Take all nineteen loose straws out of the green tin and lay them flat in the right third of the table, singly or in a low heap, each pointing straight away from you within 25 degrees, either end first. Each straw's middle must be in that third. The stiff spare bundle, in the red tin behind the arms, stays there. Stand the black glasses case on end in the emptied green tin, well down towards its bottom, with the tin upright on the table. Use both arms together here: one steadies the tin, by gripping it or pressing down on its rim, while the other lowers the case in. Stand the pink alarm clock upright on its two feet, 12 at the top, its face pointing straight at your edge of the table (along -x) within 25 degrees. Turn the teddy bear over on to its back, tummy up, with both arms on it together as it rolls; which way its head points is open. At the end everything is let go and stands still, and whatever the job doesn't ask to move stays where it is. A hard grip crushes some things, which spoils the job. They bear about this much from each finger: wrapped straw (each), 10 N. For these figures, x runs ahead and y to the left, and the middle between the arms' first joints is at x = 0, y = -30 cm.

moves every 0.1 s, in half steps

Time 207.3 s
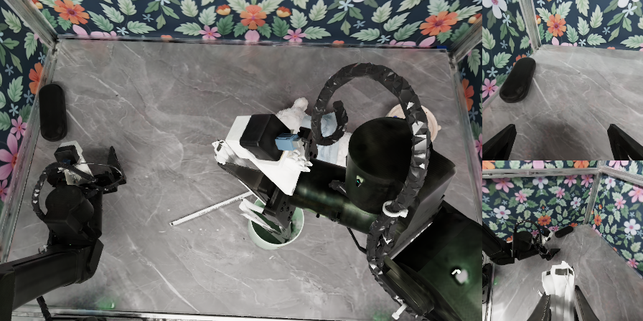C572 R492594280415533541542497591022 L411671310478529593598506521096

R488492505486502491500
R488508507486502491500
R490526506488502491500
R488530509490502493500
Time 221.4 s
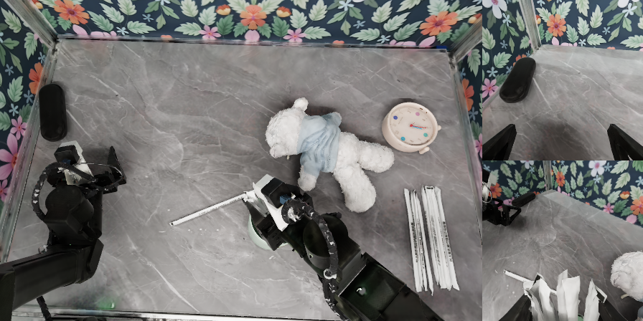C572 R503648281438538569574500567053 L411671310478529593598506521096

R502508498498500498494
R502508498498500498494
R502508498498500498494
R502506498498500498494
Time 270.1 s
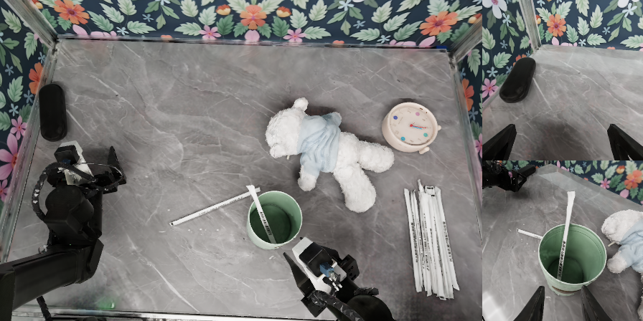C572 R519648257447551568577495564037 L411671310478529593598506521096

R459452560519518527500
R476442537519510527500
R485442527517508525500
R493450518515506521500
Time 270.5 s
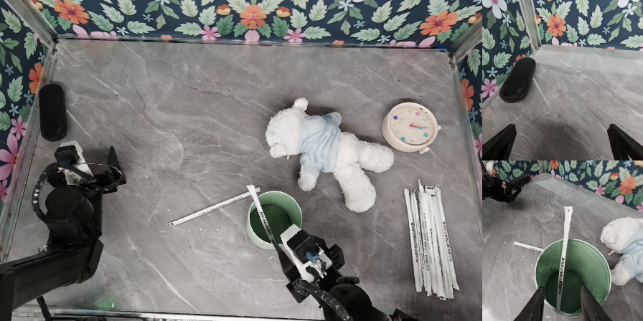C572 R515647261447546571579496561037 L411671310478529593598506521096

R497458514511506517500
R499464512511506515500
R499466512509506514500
R498470510509504512500
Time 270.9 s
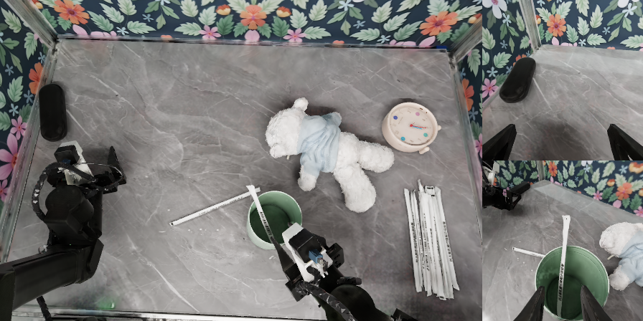C572 R514645262446542573580498560037 L411671310478529593598506521096

R500476506506502510500
R502484504504502506500
R502492502
hold
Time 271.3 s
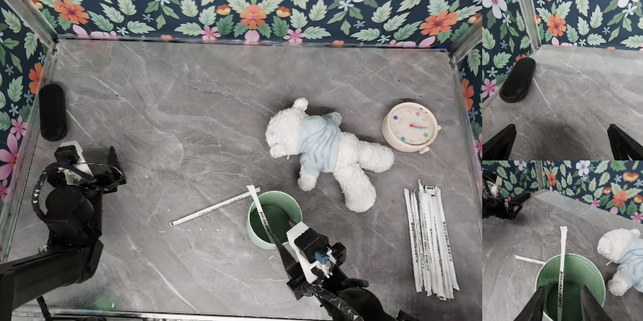C572 R514642263446538575581499559037 L411671310478529593598506521096

R500504500
R500504500
R500504500
R500504500
R500504500
R500504498
R500504498
R500504498
hold
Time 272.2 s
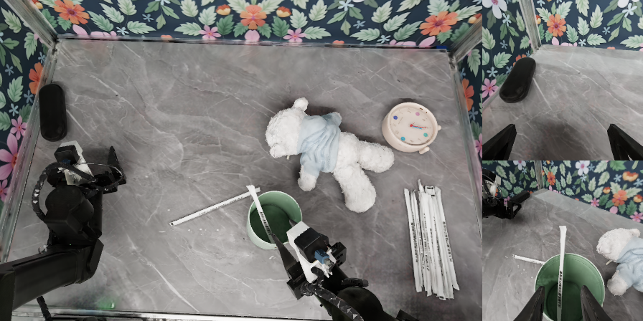C572 R515642263446538575581499559037 L411671310478529593598506521096

hold
hold
hold
hold
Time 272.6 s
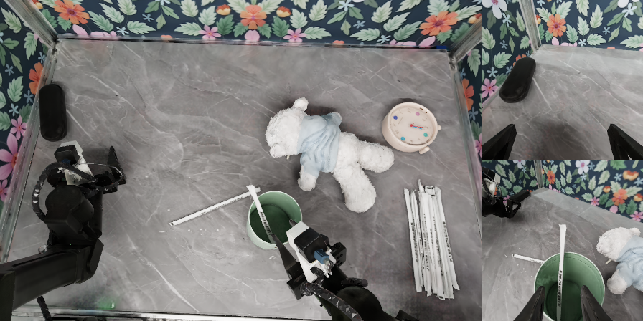C572 R515642263446539575581499559037 L411671310478529593598506521096

hold
R492504508
R485508519
R472514535
R462512550
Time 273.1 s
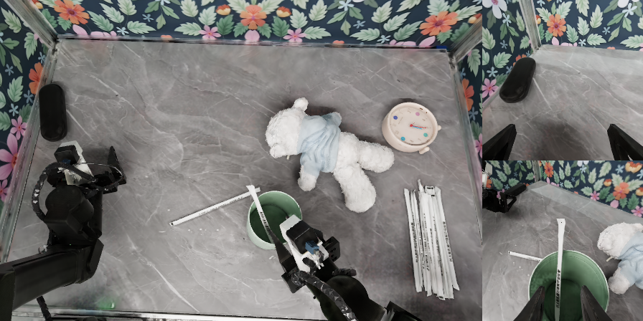C572 R513647266449543574582498557037 L411671310478529593598506521096

R455502556506496508500
R451490557508496510500
R447472555511494513500
R445460555513494513500
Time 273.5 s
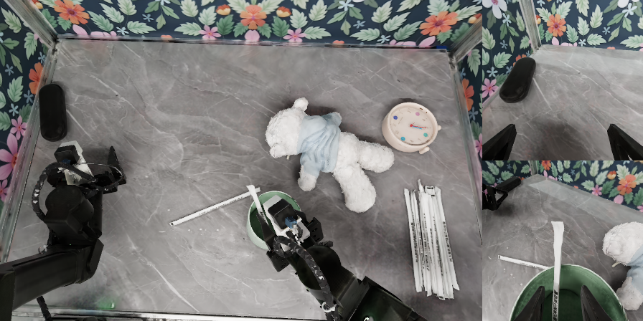C572 R508653274450545574582498557037 L411671310478529593598506521096

R452462548511494511500
R456464544511494511500
R466464534511496511500
R471468525510496509500
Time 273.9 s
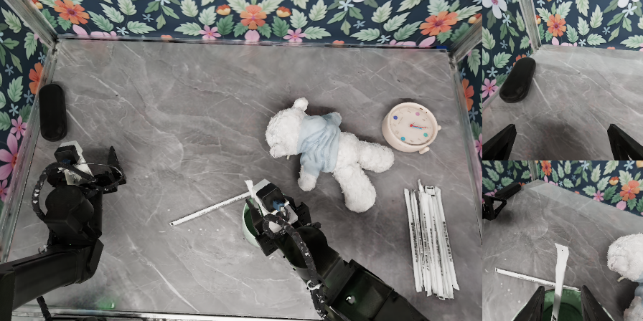C572 R504652280449543574582499557037 L411671310478529593598506521096

R479470515508496508495
R485472511508496506495
R486474509506496506500
R488474509506498506500
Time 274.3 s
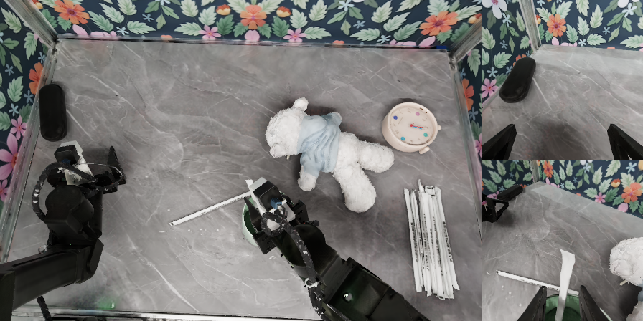C572 R502651281448543574581499558033 L411671310478529593598506521096

R488474509506498506500
R490476508506498506500
R490480506506498504474
R494488504504498504474
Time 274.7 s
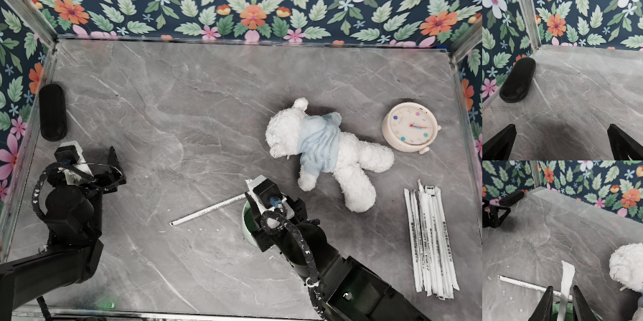C572 R501649282447540575581500558013 L411671310478529593598506521096

R496494502502498502486
hold
hold
hold
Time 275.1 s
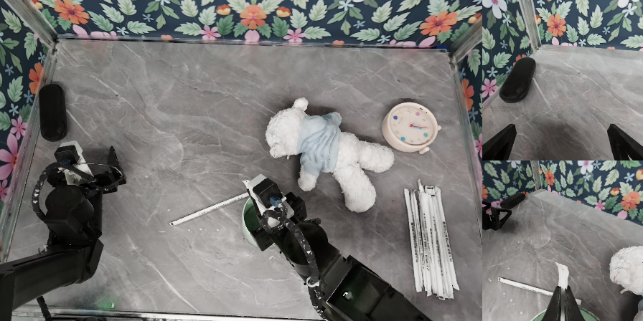C572 R501648282446539575581500559006 L411671310478529593598506521096

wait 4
R500490502
R498480502
R496446506
R494422508
R496394510
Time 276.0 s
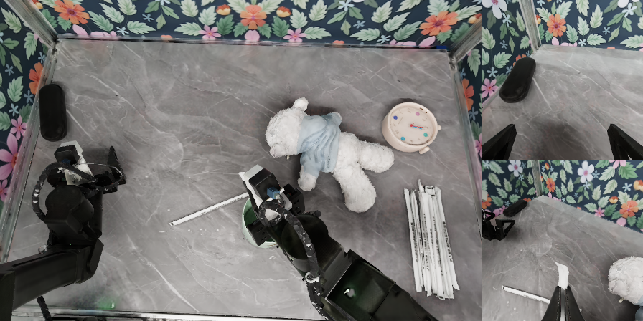C572 R499638284445537575581500559005 L411671310478529593598506521096

R498380508
R502380504496500494500
R504386502494500490500
R504398502489500489500
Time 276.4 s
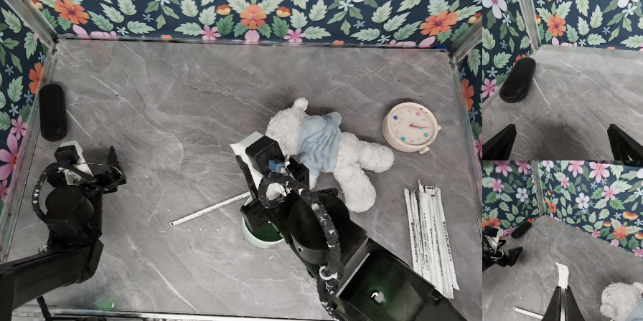C572 R496612288444531577581501559005 L411671310478529593598506521096

R502408504487500485500
R502430504485500483500
R502446502485500483500
R506476500485500483500
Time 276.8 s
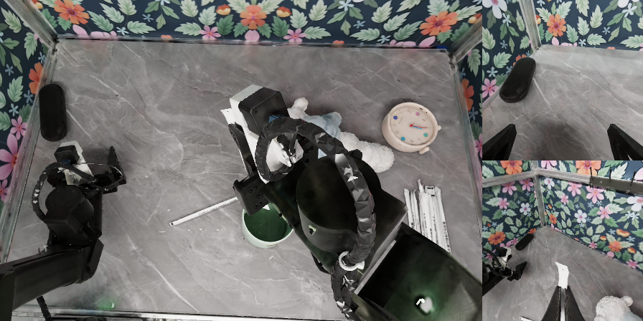C572 R495592290444531577581501559005 L411671310478529593598506521096

R506496498487500485500
R508520496487500485500
R508528494489500487500
R506526494492500490500
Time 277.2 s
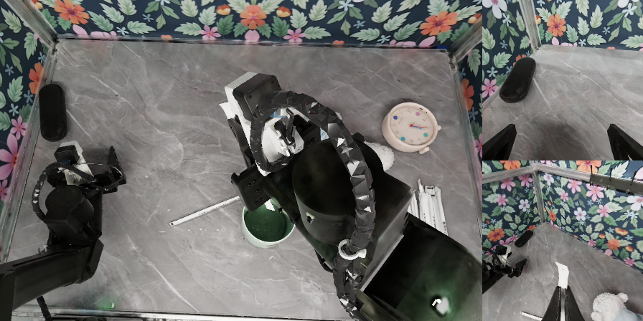C572 R495591290445536576581500559005 L411671310478529593598506521096

R506520496494500492500
R506514496496500494500
R504514496496500496500
R504510498
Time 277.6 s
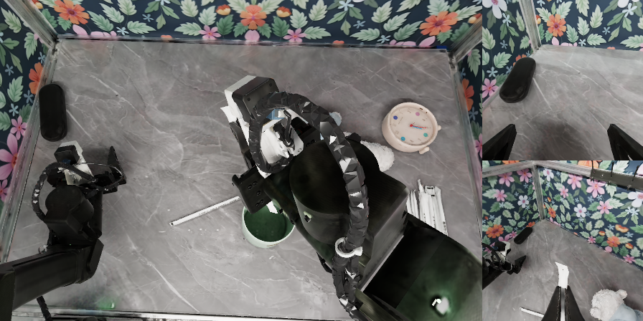C572 R495592290446538575581499559005 L411671310478529593598506521096

R502506498
R502506498
hold
hold
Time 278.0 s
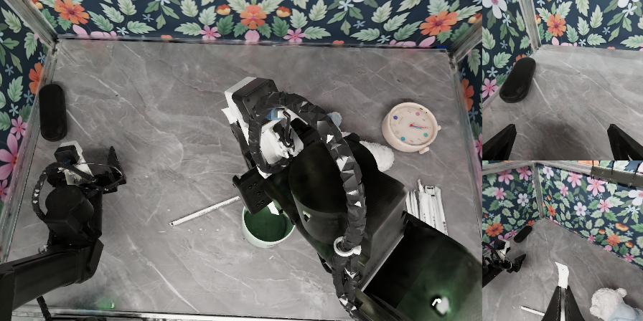C572 R495593290446539575581499559005 L411671310478529593598506521096

hold
R512500499
R522500497
R552500495
R578494488
R613494478
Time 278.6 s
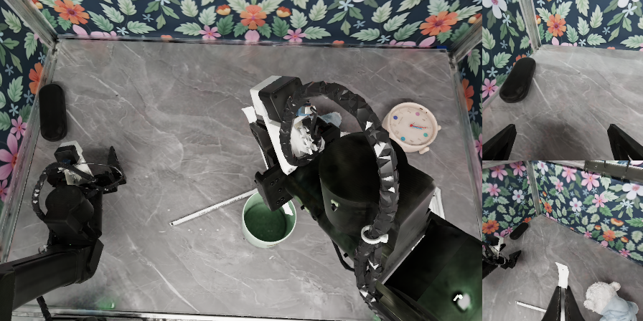C572 R504594291448540575582500557005 L411671310478529593598506521096

R631496472
R638518465502494500500
R632536463502492500500
R620560462500488498500
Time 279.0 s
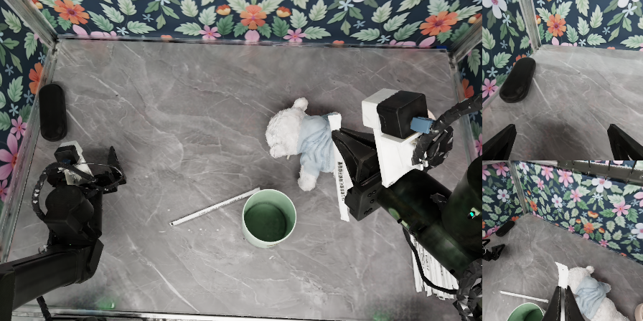C572 R531597288452539579586500552005 L411671310478529593598506521096

R612572462500484498500
R602578467492488498500
R594580467486490497500
R589586470474496495500
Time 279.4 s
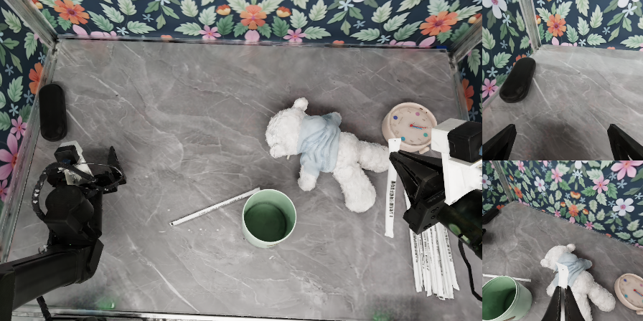C572 R554610285457544579588502547005 L411671310478529593598506521096

R591598467462502492500
R593608467453508490500
R594620467447512491500
R598620467445514491500
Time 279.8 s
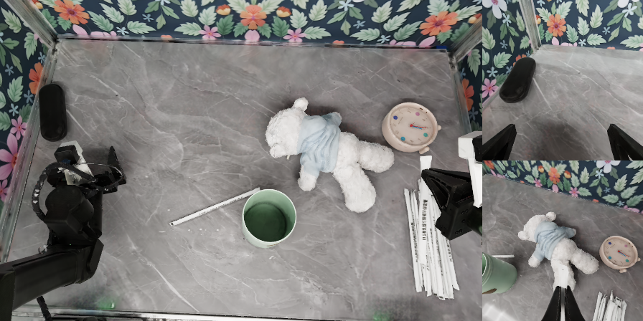C572 R573625283469563571593507535005 L411671310478529593598506521096

R602616465447516489500
R604616467447518487500
R608612467447520485500
R610614466445522485500
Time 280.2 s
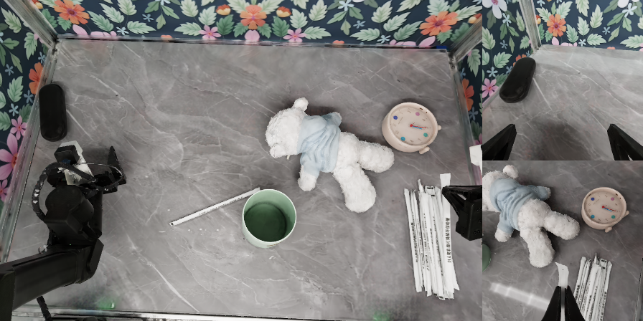C572 R591643279480581555597510520005 L411671310478529593598506521096

R613616468445524483500
R607620475443526481500
R603622481441528479500
R580622498451524480500
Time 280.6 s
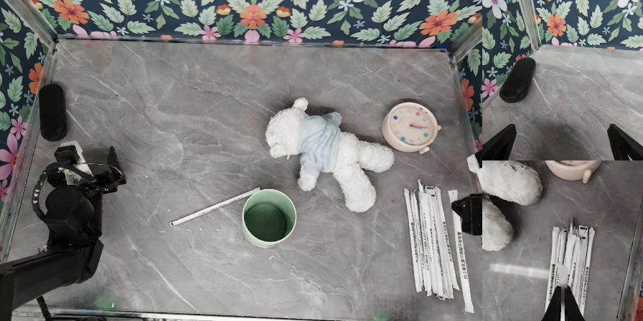C572 R606664276491595529600508505005 L411671310478529593598506521096

R563620513463522482500
R539598522479516485500
R519588523490510491500
R505570518496504494500
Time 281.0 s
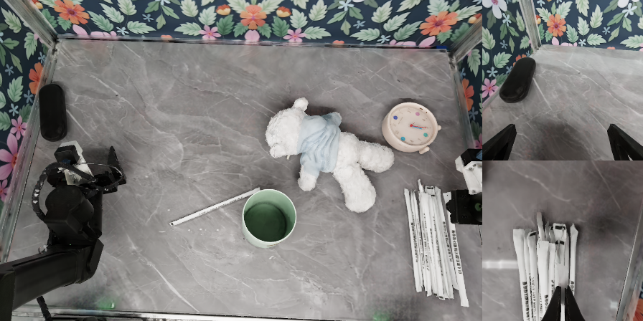C572 R613679279499598519600502497005 L411671310478529593598506521096

R501556514
R499540512
R494532508
R492526502
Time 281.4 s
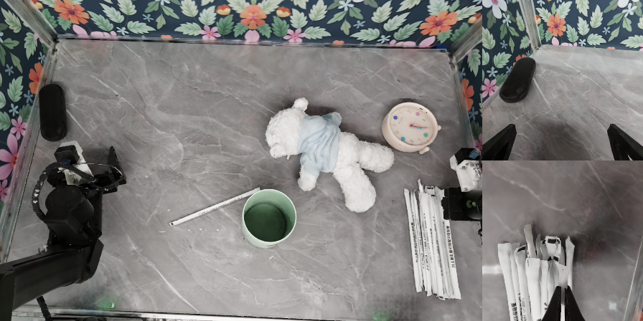C572 R614684282501598521600499497005 L411671310478529593598506521096

R490522496494500502500
R488520491492500504516
R487518489492500504516
R485516489492500504510
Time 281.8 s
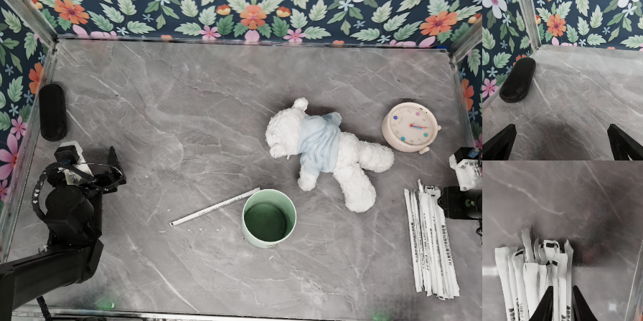C572 R615685282502598521600499496020 L411671310478529593598506521096

R485516489492500504500
R485516487492500504500
R487514489492500504500
R492510490494500502500
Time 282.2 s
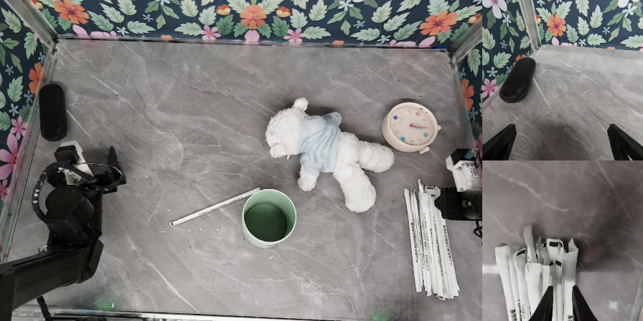C572 R613686282501598519600500496020 L411671310478529593598506521096

R494504492
R496500494
R498500496
hold
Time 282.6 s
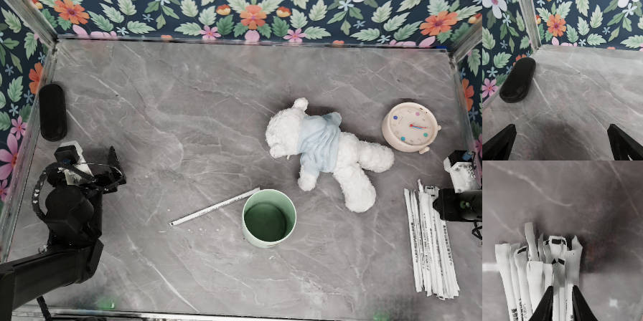C572 R613687281500598518600501496020 L411671310478529593598506521096

hold
hold
R500478502
R502458502
R496416504504490498500
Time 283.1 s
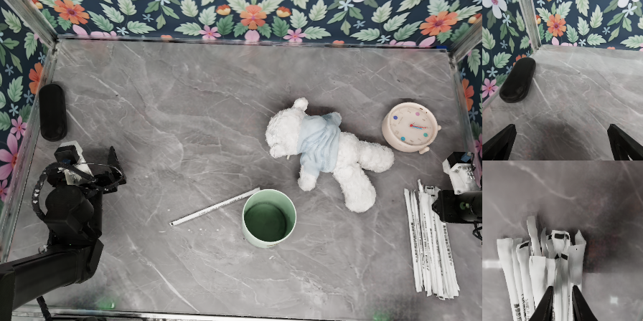C572 R612686279499599515600502496020 L411671310478529593598506521096

R495376514510480496500
R475364519516458495500
R453372516518436497500
R418398506512422503500
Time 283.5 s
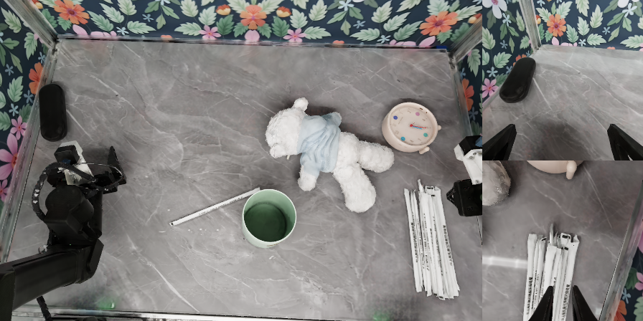C572 R609669283499598521599498515020 L411671310478529593598506521096

R398412501510414505500
R382418498512412505500
R373420492514412505500
R365424481516412505505
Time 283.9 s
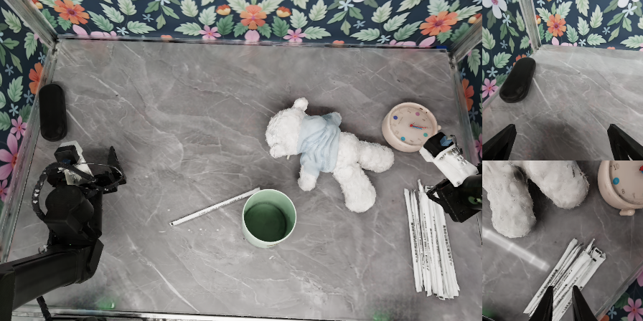C572 R592659282488597521584499555021 L411671310478529593598506521096

R361428475514412507505
R356436463514414507505
R354442457512414509500
R351446449510416509500
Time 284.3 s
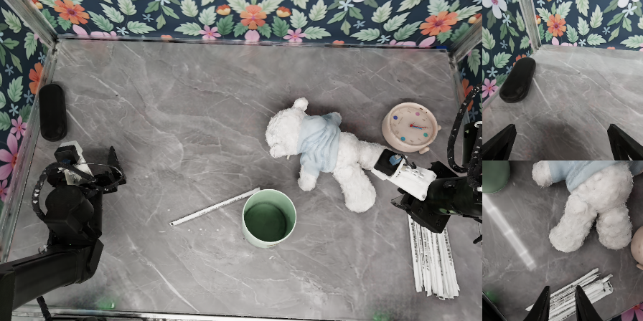C572 R569652277477596517552497586026 L411671310478529593598506521096

R353450443509418512500
R357452443507418512505
R363450445507420512505
R369450448507420512505
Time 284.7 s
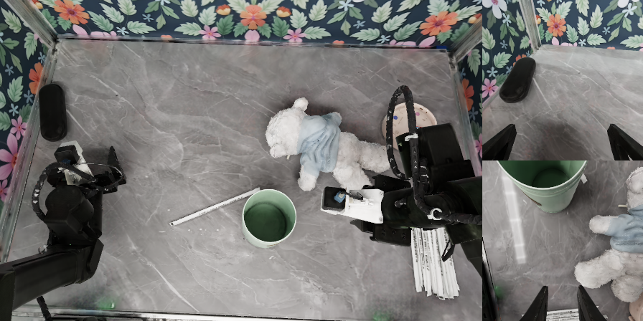C572 R546647269469595506510496599031 L411671310478529593598506521096

R373454450505420512500
R384464456500422510500
R390472461498422506500
R398482469494436504500
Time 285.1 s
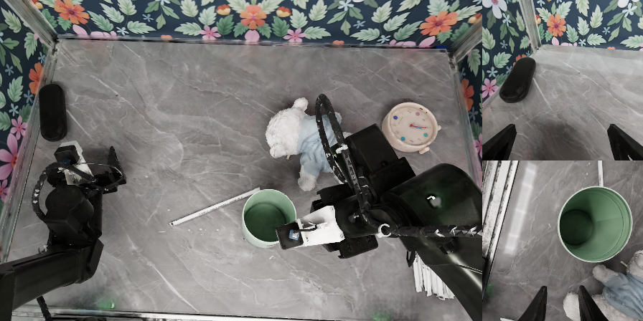C572 R527642263468595494469495595033 L411671310478529593598506521096

R401488475492452502500
R431504481490472500500
R457514488490486498500
R484508493492496500500
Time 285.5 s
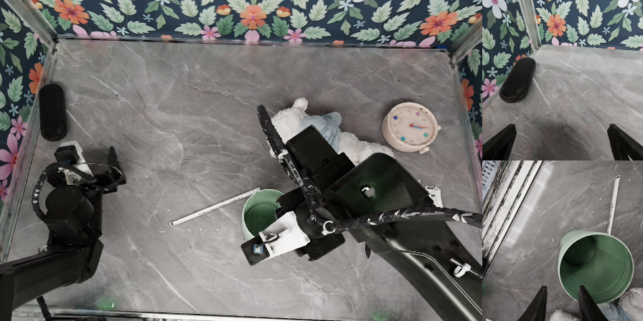C572 R516644260472595485454500589033 L411671310478529593598506521096

R490500496
R492494496
R494494496
R494494496
R494494496
R494494496
R494494498
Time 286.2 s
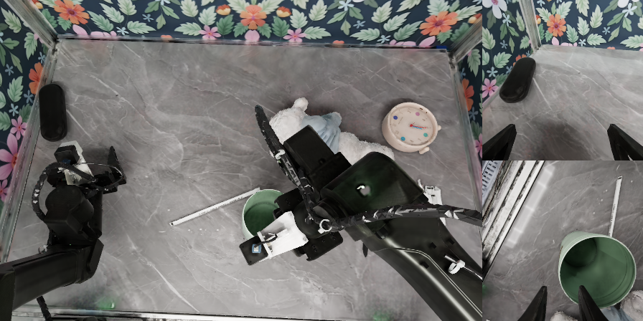C572 R516644260471594484454501589033 L411671310478529593598506521096

R496494498
R496496500
hold
hold
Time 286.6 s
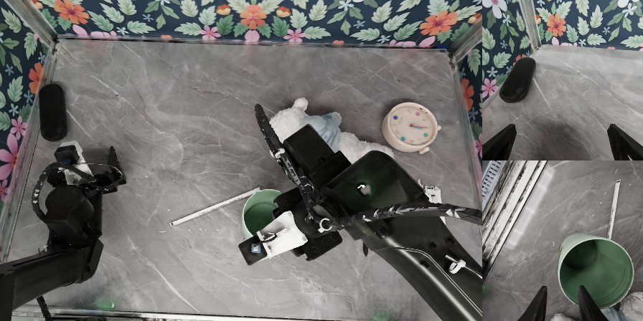C572 R515644260470594484454501589033 L411671310478529593598506521096

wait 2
R500508498
R500516498
R500534496
R500548492
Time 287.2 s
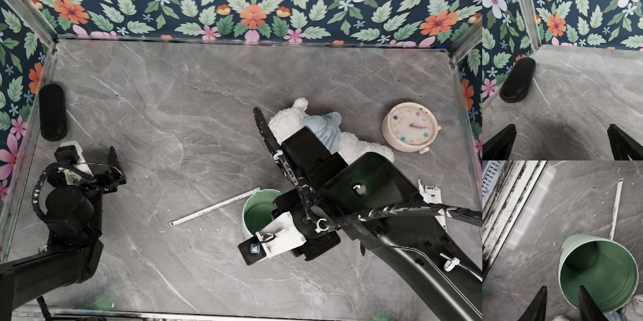C572 R515647259471594482453502588033 L411671310478529593598506521096

R500554494
R496550498
R496540504508500506500
R496534506508500506500
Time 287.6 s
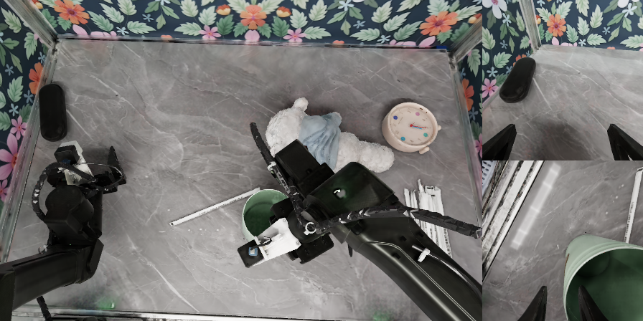C572 R515656258473594480453506588033 L411671310478529593598506521096

R496520506508500506500
R498512504508500506500
R498504502508500506488
R500500500506500504488
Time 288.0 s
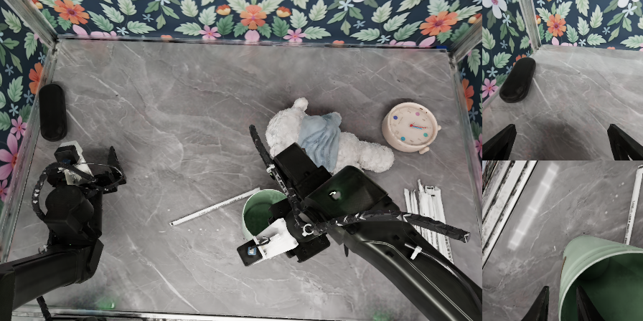C572 R515659259472594481453504588025 L411671310478529593598506521096

R502496500506500504492
R502494498506500504500
R504494498
R504494496
